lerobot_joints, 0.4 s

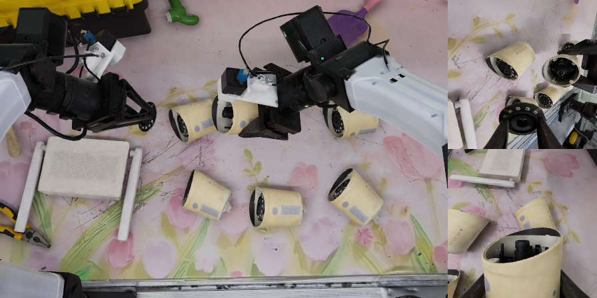R joints 31 112 77 -29 -39 -52, 320 29 98, -6 73 -69, 100 7 -1, 63. L joints -2 90 66 -58 39 -5, 299 194 146, 8 -64 -76, -2 -77 64, 32. Camera -5 2 861, 33 8 -94, 3 -100 -7
{"right_j1.pos": 31.4, "right_j2.pos": 112.2, "right_j3.pos": 77.1, "right_j4.pos": -28.5, "right_j5.pos": -39.3, "right_j6.pos": -52.1, "right_grip.pos": 67, "left_j1.pos": -1.8, "left_j2.pos": 90.2, "left_j3.pos": 66.1, "left_j4.pos": -57.5, "left_j5.pos": 38.9, "left_j6.pos": -4.5, "left_grip.pos": 34}

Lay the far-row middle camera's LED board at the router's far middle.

{"right_j1.pos": 29.6, "right_j2.pos": 111.3, "right_j3.pos": 74.6, "right_j4.pos": -32.4, "right_j5.pos": -29.6, "right_j6.pos": -52.0, "right_grip.pos": 23, "left_j1.pos": 0.7, "left_j2.pos": 91.0, "left_j3.pos": 68.2, "left_j4.pos": -64.8, "left_j5.pos": 15.4, "left_j6.pos": 1.1, "left_grip.pos": 0}
